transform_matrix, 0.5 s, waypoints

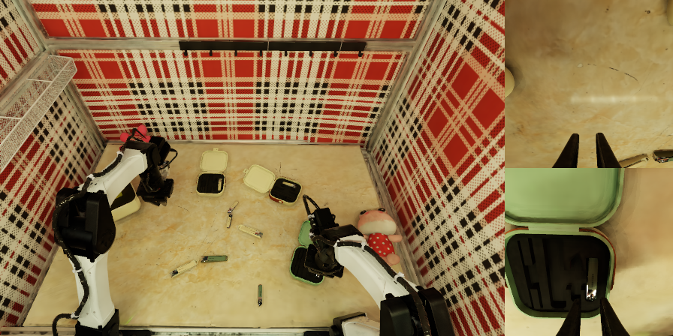R 192 -267 45, 8 -2 -100, -31 -95 0, 17. L 394 236 90, -1 1 -100, -3 -100 -1, 15. Camera -121 -60 883, 64 0 -76, 0 -100 1
right matrix: 0.946 -0.314 0.084 0.192 -0.313 -0.949 -0.025 -0.267 0.088 -0.003 -0.996 0.045; gripper: 0.017
left matrix: 0.999 -0.032 -0.007 0.394 -0.032 -0.999 0.009 0.236 -0.007 -0.009 -1.000 0.090; gripper: 0.015

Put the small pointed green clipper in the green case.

right matrix: 1.000 0.009 -0.007 0.120 0.009 -1.000 -0.006 -0.094 -0.007 0.005 -1.000 0.054; gripper: 0.026
left matrix: 0.999 -0.032 -0.006 0.394 -0.032 -0.999 0.009 0.236 -0.006 -0.009 -1.000 0.090; gripper: 0.014
